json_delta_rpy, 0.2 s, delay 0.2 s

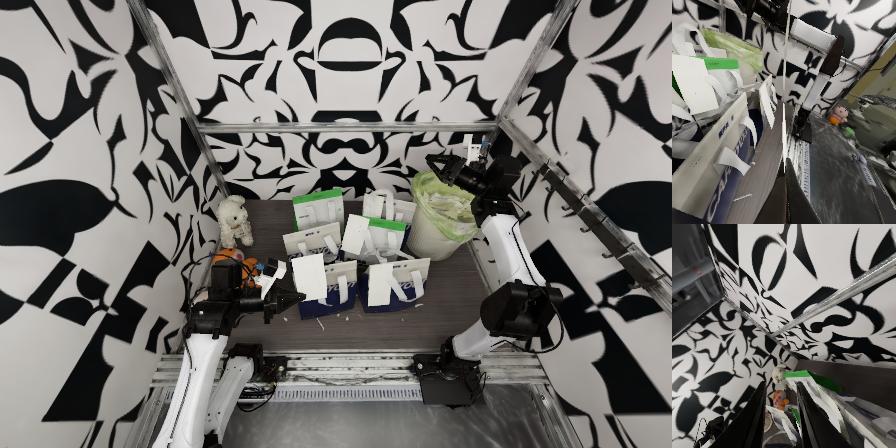R 464 -232 469, 67 74 5, 52 -43 -74, 31. L 119 140 303, 14 -97 -18, -90 -20 38, 0. Camera -118 61 893, 63 -2 -78, -1 -100 1

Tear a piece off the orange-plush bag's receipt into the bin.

{"right": {"position": {"x": -13.8, "y": 8.1, "z": 1.4}, "rotation": {"roll": -1.4, "pitch": -2.0, "yaw": 4.4}, "grip": 0.34}, "left": {"position": {"x": 37.4, "y": -34.7, "z": 14.1}, "rotation": {"roll": -0.9, "pitch": 2.0, "yaw": -4.1}}}
